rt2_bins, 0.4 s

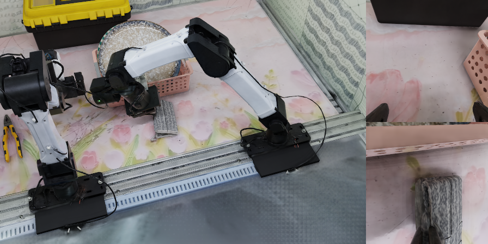R 191 21 43, 24 -38 -89, -17 -92 35, 9. L 370 255 64, 84 -24 -49, -19 -97 14, 89. Camera -631 169 986, 61 -18 -77, -29 -96 0

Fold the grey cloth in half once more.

0 127 127 128 127 128 128 255 128 128 128 128 128 128 0
